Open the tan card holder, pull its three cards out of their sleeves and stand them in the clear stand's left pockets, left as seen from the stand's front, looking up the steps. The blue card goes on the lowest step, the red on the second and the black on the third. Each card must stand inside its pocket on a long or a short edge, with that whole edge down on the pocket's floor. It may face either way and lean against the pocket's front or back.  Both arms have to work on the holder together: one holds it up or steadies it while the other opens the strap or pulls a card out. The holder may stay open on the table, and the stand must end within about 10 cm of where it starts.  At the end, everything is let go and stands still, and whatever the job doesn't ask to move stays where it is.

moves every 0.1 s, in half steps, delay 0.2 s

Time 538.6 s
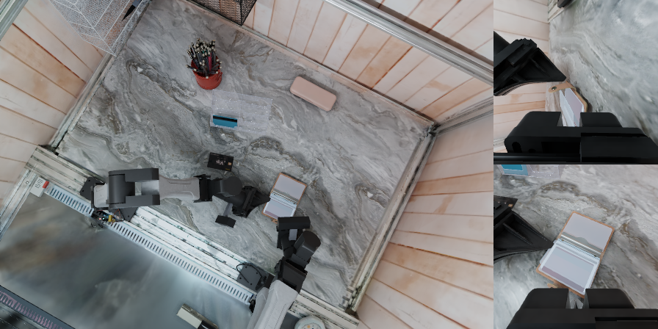C583 R531794235495576565600505501000 L519793258579544458453588506002

R509474516514492489500 L484510499475500517499
R513474521514492489500 L482508497467500519499
R515474525516494489500 L480508495457496522499
R517472529518494489500 L480508493453496524499
R519470529517496487500 L477508489451492522499
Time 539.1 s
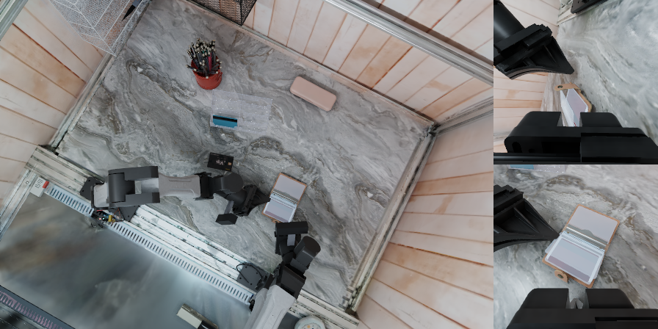C583 R529795231493577564600507504000 L519792258578541453448585489001

R519472529515496487500 L479506487451490520499
R517474527514498489500 L479506485451486516499
R515478521512498491500 L475508485451486516499
R511482516508498494500 L473516489463490516499
R507486512506500496500 L476522491477496513499
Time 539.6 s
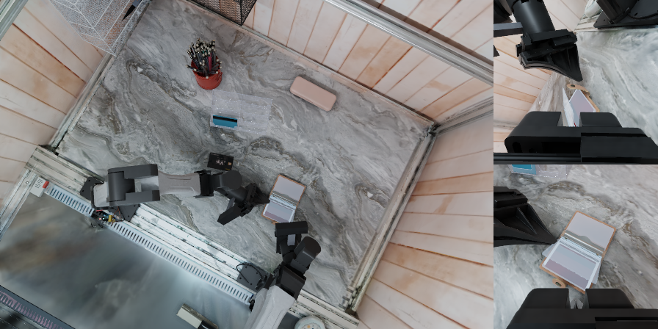C583 R530793233494574567600503506000 L518790256579533449445574462001

R504490506 L478522495486500511499
L476526495492502510499
L476526497496502510499
R498502498 L476528497496502510499
R498504496 L480526499498502508499
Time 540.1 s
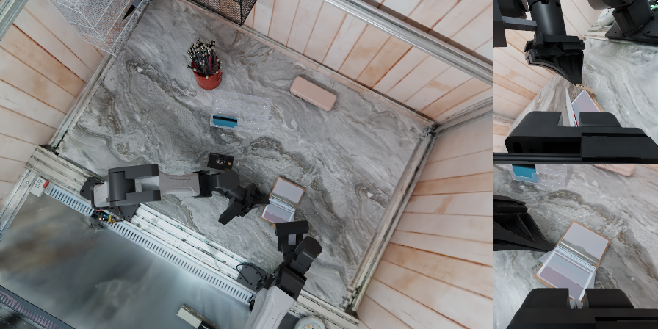C583 R531791235495572570600500506000 L518790255580530448444569454001

R500504496 L486518501498502506500
R500504496 L492512504
R498502496 L496508506
R498502498 L498506504
R498504496 L498506504
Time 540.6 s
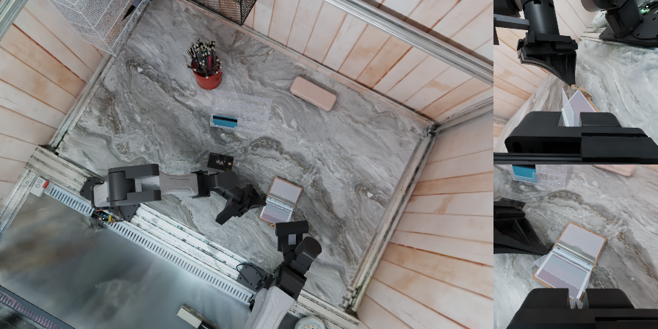C583 R531791235495572570600500506000 L515792254578531446442567454001

R500502496 L498508502
R500502496 L498508502
L498506502
L498504502
L498504502
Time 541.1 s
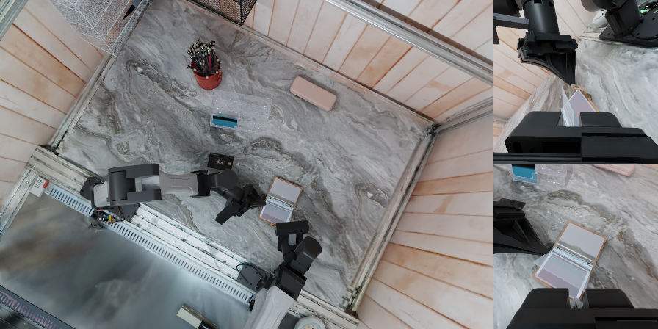C583 R531791235496572570600501506000 L515792254578531446441567454001

L498504502
hold
hold
hold
hold
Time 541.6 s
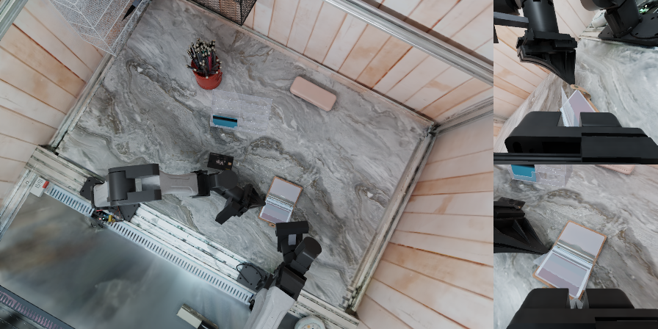C583 R531791235496572569600501506000 L515793254578532446441566454001

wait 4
R506502510502506500500
R513504519504512498500
R515504519504512498500
R509508516504506498500
R502518506502500500500
R498520502
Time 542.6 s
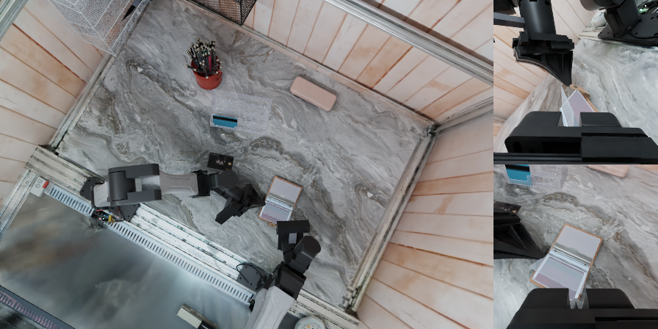C583 R532790237499571570600500502000 L515793254578532446441566454001

R494524498
R492526496498498502500
R492526496
R494524496
R494524494
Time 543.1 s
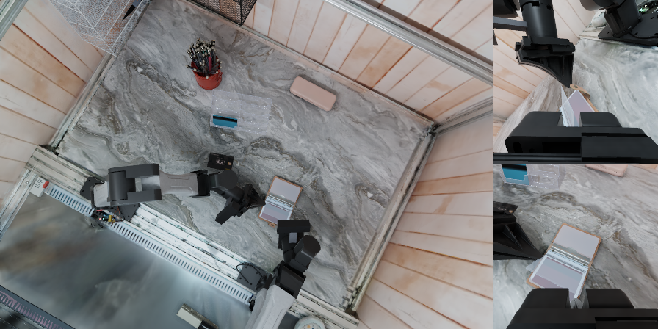C583 R533792237499571570600500501000 L515793254578532446441566454001

R494524492
R496522494
R496518496
R496514498
R496512500
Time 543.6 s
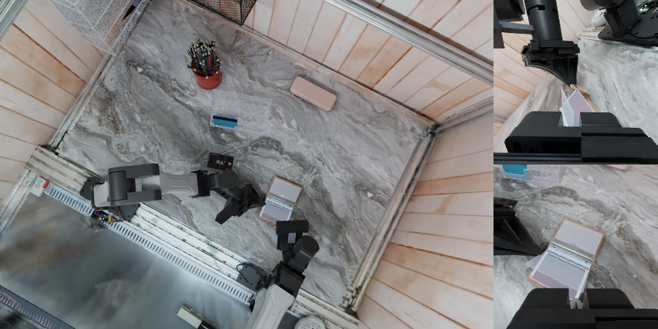C583 R532794236499572569600501501000 L515793254578532446441566454001

R498512498
R498514498
R498510498
R496506500
R496506498
R496506496
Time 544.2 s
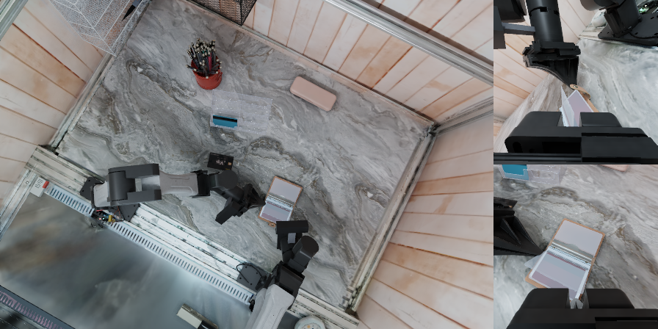C583 R532795236499571570600500501000 L515793255578532446441566454001

R496506494
R494506494
R494504494
R496504494
R496504494
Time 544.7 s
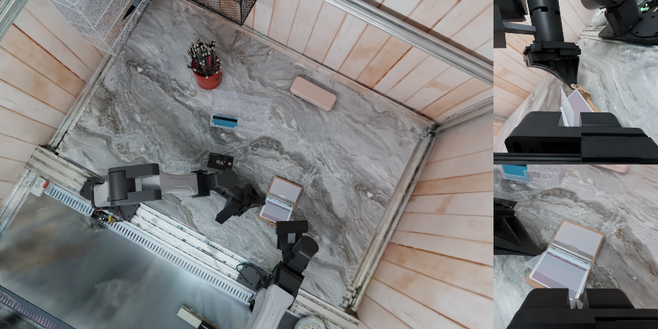C583 R532795236499570571600499502000 L515793255578532446441566454001

R496504494
R496504496
R496504496
R496504496
R496504496
R496504496
R496504496
R496504496
R496504496 L502496502484502503499
R496504496 L504490502466504503499
R496504496 L508486506452502504499
R498504496 L510482506444502504499
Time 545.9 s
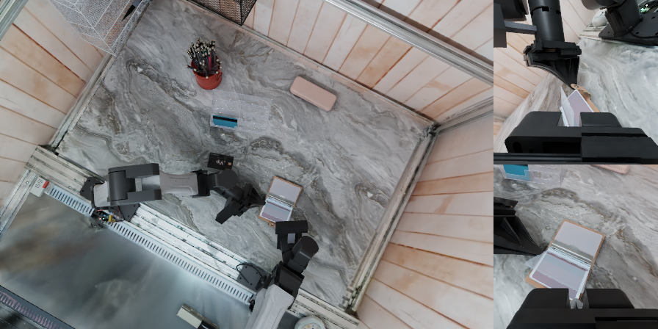C583 R532795236499570571600499502000 L515793255578530445441564451001

R498504496 L512478507440498507499
R498504496 L515476511440494509499
R496504496 L517474513440488509499
R496504496 L517474515442484509499
R498504496 L519476517444480510499
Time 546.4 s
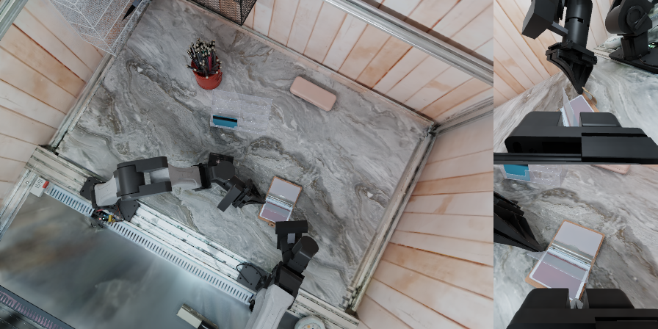C583 R532795236499570571600499502000 L515792256578515439439539431001

R498504494 L519478519448478510499
R498504496 L519480521450476512499
R496504496 L521482523450474512500
R498504496 L519484525451472514500
R498504494 L519486525453470514500
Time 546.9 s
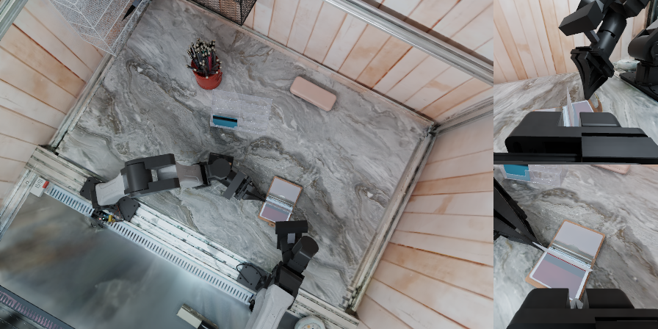C583 R532795236499570571600499502000 L516792257584506446445508417001

R498504494 L517492523453472516500
R496504496 L513496519453472518500
R496504496 L505506514461490526500
R498504496 L498512510471506531500
R498504494 L501506514475512529514
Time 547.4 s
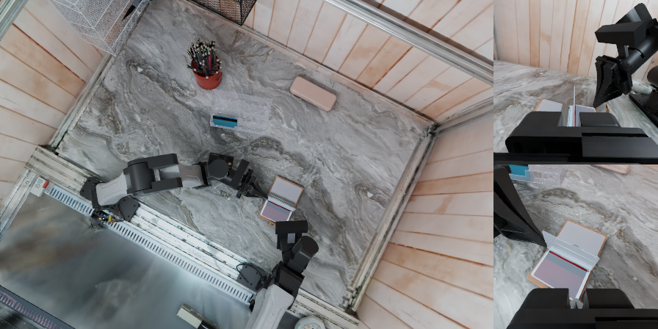C583 R532795237499570571600499502000 L517792259590504456458482411001

R498504494 L505496526479512527511
R496504496 L505492534477504529521
R496504496 L505482526475502527506
R498504496 L505474514477502523507
R498504494 L500466506479502517500
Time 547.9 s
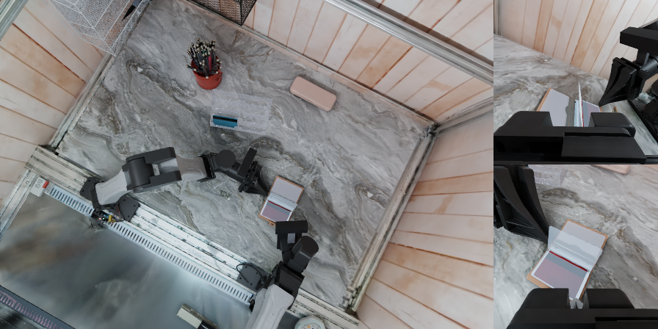C583 R532795237499570571600499503000 L518795264588513454462462416020

R498504494 L494462506481502515500
R498504496 L490460508483500513500
R498504496 L491456512485500513500
R496504496 L494456510488500507500
R496504496 L498458506492502502500
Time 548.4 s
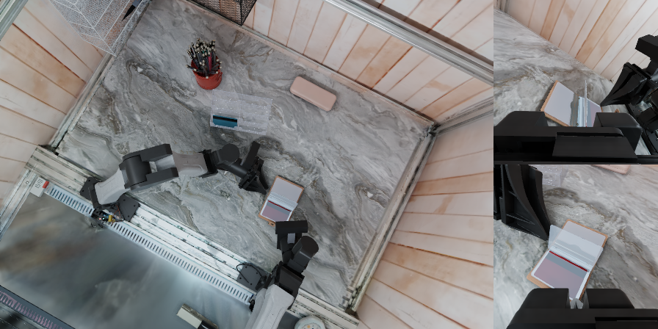C583 R532795237499570571600499503000 L517795266587520454470448420021

R498504494 L502460502496502498500
R498504494 L504460500496504496500
R498504494 L506458500498504492500
R496504496 L506458500498504492500
R498504496 L506460502500502492500
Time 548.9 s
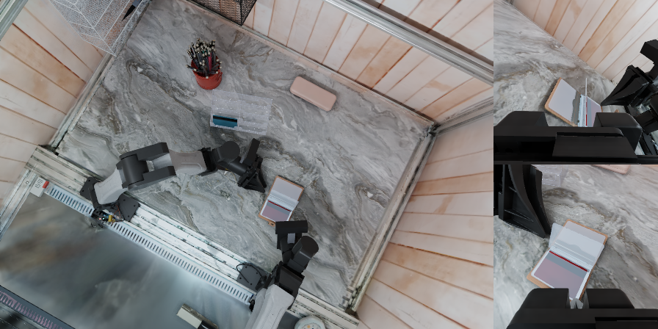C583 R532795237499570571600499503000 L515795267586523454474443422021

R498504496 L508468504502502492500
R498504494 L506480504
R498504496 L504494502
R496504496 L500504500
R496504496 L500506500
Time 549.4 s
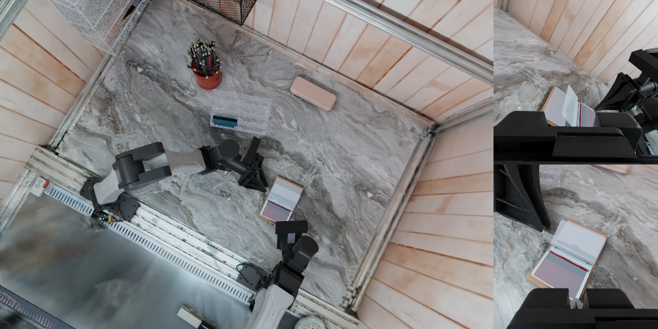C583 R532795237499570571600499503000 L516789267586519453470444423021

R498504496 L500506500
R498504494 L500504500
R498504494 L500504500
R498504494 L500506500
R498504494 L500504500
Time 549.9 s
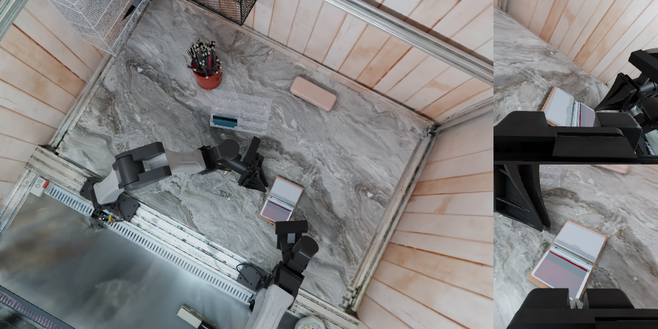C583 R532795237499570571600499503000 L517789267586519453470444423021

R496504496 L500504500
R496504496 L500504500
R498504496 L500504500
R498504494 L500504500
R498504494 L500504500
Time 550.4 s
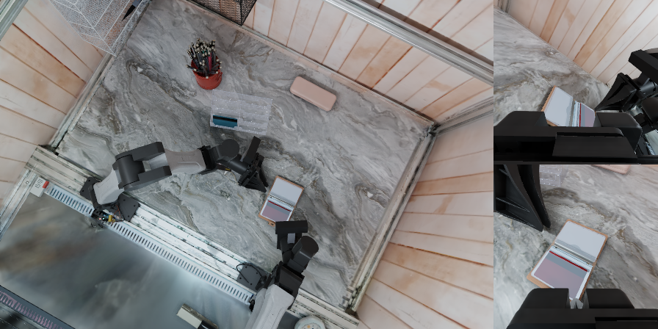C583 R532795237499570571600499503000 L517789267586519453470444423021

R498504496 L500504500
R498504496
R498504496 L500504500
R498504496 L500504500
R498504496 L500504500
R498504496
R498504496
R496504496
R496504496
R498504496
R498504494
R498504494
R498504496
R498504494
R502502504 L500506502489498515500
R509500514500504500500 L498508504477496527500
R509500518 L498510506468494539500
R511500520500506498500 L494516506460492548500
R511500518498508500500 L490520504456490552500
R509502516498508500500 L486526501456490556500
R504504508498506502500 L484528495456488556495
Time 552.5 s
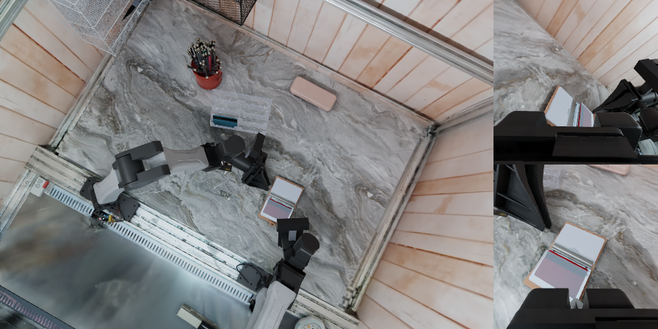C583 R533795239499570571600499502000 L519788269585526453483431430021

R502504502496504502500 L486526493456486556495
R500504498 L488524493456482556495
R500504496 L490522494458480556500
R498504496 L489522488466480548500
R498504496 L489520484472482537500
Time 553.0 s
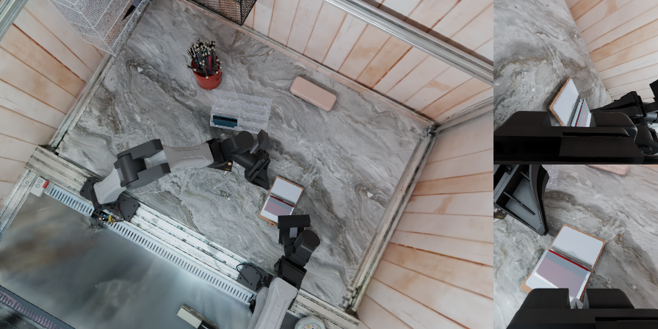C583 R534795240499570571600500502000 L518791269579538452509416447012

R500504496 L489520480477484529500
R500504496 L491518482483488521500
R500504496 L495518478487492517500
R498504496 L497520476491496512500
R500504496 L497522478494498510500
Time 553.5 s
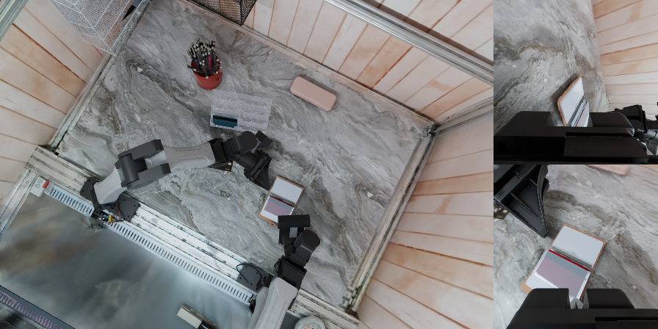C583 R534795240499570571600500502000 L518791267578543454524413458014

R500504496 L497520484494498508500
R498504496 L496514490496498508500
R500504496 L496510496496498506500
R500504496 L498508496496498506500
R500504496 L498508496496498506500
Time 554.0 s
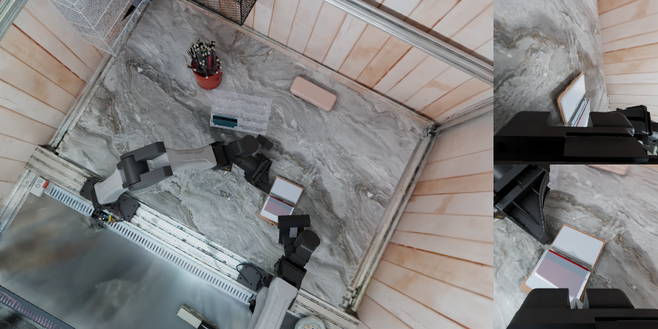C583 R534795240499570571600500502000 L518793265576544453526413459014

R498504496 L498508496496498506500
R498504496 L498506496498498504500
R500504496 L498504496
R500504496 L498502496
R498504496 L498502498
R500504496
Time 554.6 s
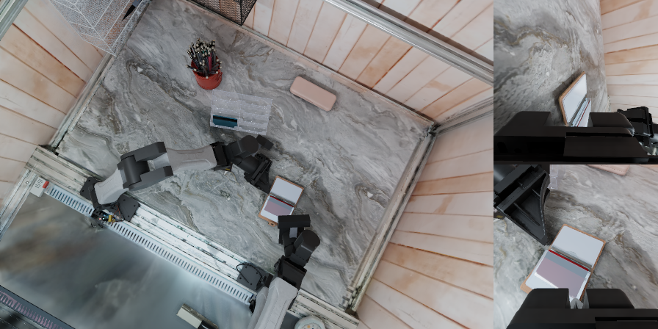C583 R534795240499570571600500502000 L518794265576545454528413460014

R500504496
R498504496
R498504496 L502502494
R500504496 L507502488500502500500
R500504496 L507502488
R500504496 L508502490
R500504496 L510498496
R500504496 L510494500
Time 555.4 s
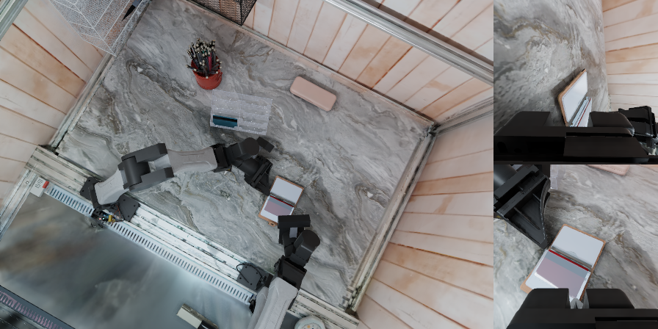C583 R534795240499570571600500502000 L518795263575546453529413460014

R500504496 L510492502
R498504496 L510492500502502496500
R500504496 L512492499
R500504496 L514492497
R498504496 L514494495502504494500
R498504496 L516492493502504494500
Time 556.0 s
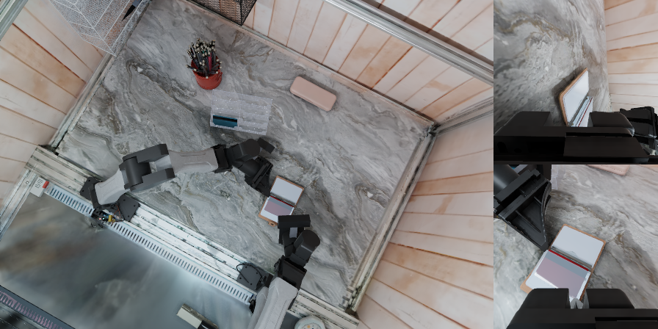C583 R534795240499570571600500502000 L518795263575547453529413460014

R498504496 L518492489502504492500
R498504496 L519494487502504492500
R498504496 L519494485502506492500
R498504496 L517494485502506492500
R498504496 L515494483502506492500
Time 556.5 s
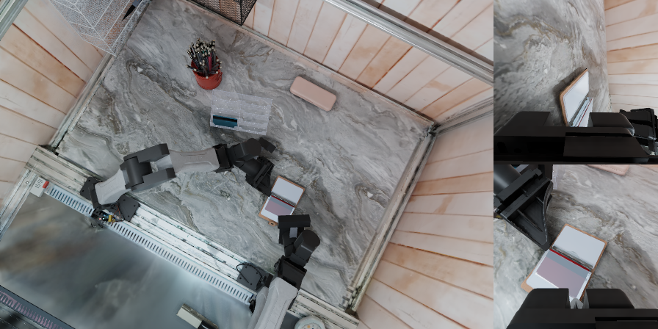C583 R534795240499571571600499502000 L520795263575546453529413460014

R496504496 L509496484502504494500
R496504496 L509496484502504494500
R498504496 L509496484502504494500
R498504496 L509496484502504494500
R496504496 L509496484502504494500
R496504496 L509496486502504494500
R498504496 L504492496502502494500
R498504496 L500488506502500494500
R498504496 L499486512502498494500
R496504496 L497484514502498494500
R496504496 L493484516502498494500
R498504496 L491484516502496496500
R498504496 L495486512502498496500
R496504496 L498488508
R498504496 L500488508
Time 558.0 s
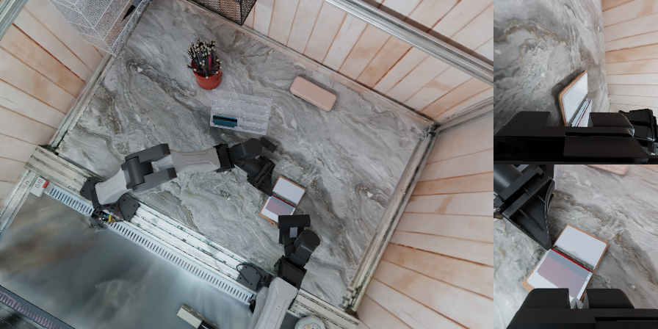C583 R534795240500571571600499501000 L520795263575545452528412460014

R498504496 L502490506502500496500
R496504496 L506492502
R496504496 L506492504
R496504496 L506490504
R498504496 L506492504
R498504496 L506490504
R496504496 L506490504
R498504496 L506490504
R498504496 L506490504
R496504496 L506492504
R496504496 L506492504
R498504496 L502494504
R496504496 L496502506
R496504496 L494506508
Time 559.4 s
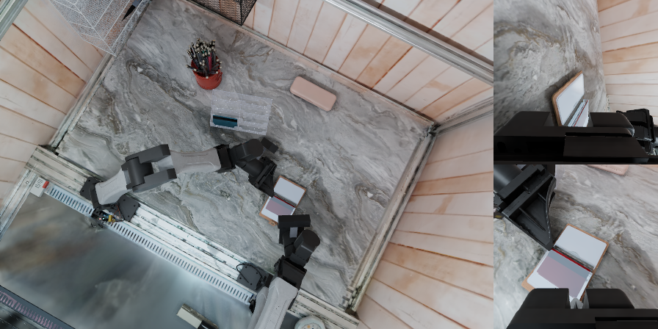C583 R534795240500571571600499501000 L522793262576544452525412459014

R496504496 L492506506
R498504496 L494506504
R496504496 L494506504
R496504496 L494506502
R496504496 L494506502
R496504496 L494506502
R498504496 L494504502
R498504496 L496502502
R496504496
R496504496
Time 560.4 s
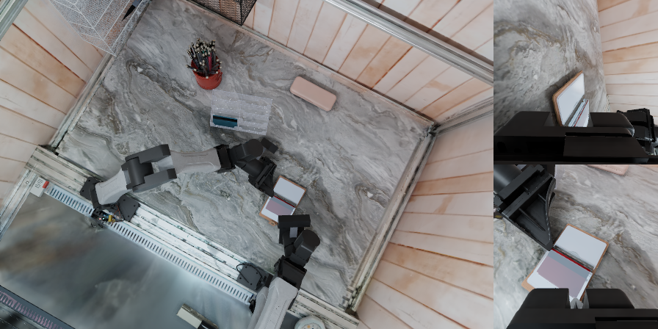C583 R534795240500571571600499501000 L521794262576544452526412460014

R496504496
R496504496 L504498498
R498504496 L506496498500502498500
R498504496 L510496496
R496504496 L512496495
R496504496 L514496493502502496500
R496504496 L518496491
R496504496 L518496491
R498504496 L516496495
R498504496 L514498495
R496504496 L512498495
R496504496 L512498495
